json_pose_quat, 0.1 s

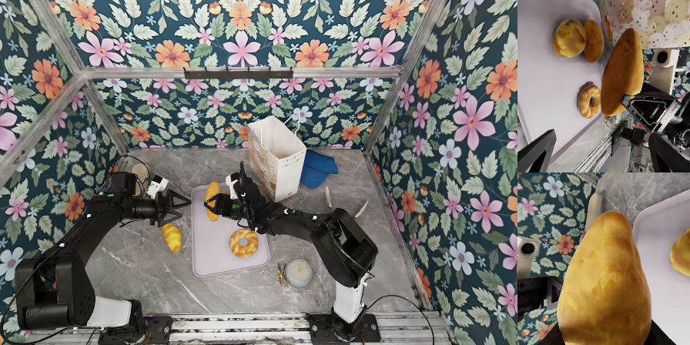R 339 93 153, 37 82 -45, 24 -55 -80, 59. L 310 188 183, 29 -82 -50, 2 -52 85, 88. Camera -124 -52 893, 63 -1 -77, -1 -100 0
{"right": {"position": [0.339, 0.093, 0.153], "rotation": [0.476, -0.850, -0.013, -0.224], "gripper": 0.059}, "left": {"position": [0.310, 0.188, 0.183], "rotation": [0.484, 0.863, 0.078, 0.123], "gripper": 0.088}}

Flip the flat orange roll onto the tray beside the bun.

{"right": {"position": [0.360, 0.110, 0.121], "rotation": [0.341, -0.910, 0.000, -0.237], "gripper": 0.053}, "left": {"position": [0.285, 0.223, 0.163], "rotation": [0.377, 0.913, 0.139, 0.064], "gripper": 0.087}}
